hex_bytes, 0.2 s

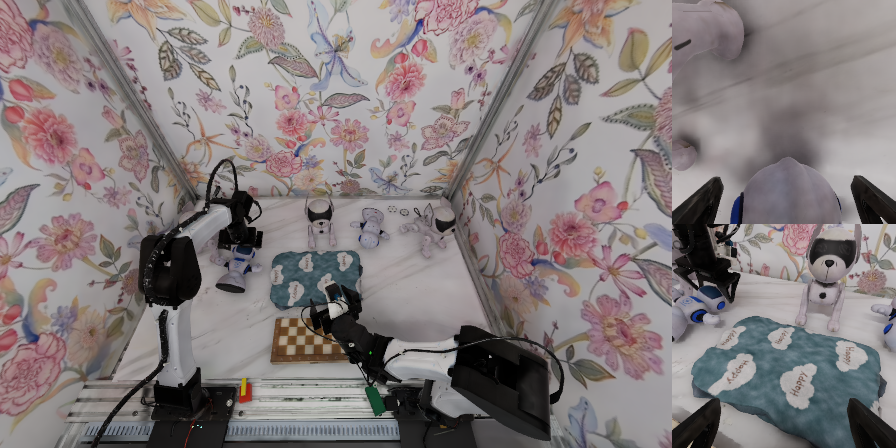R -24 680 296, -40 29 87, 90 -1 43, 96. L -339 748 515, -16 98 13, 98 14 12, 96. Camera 796, 0 77 64, 100 0 0

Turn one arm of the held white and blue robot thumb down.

8008008008008008000008018047F780C803806005
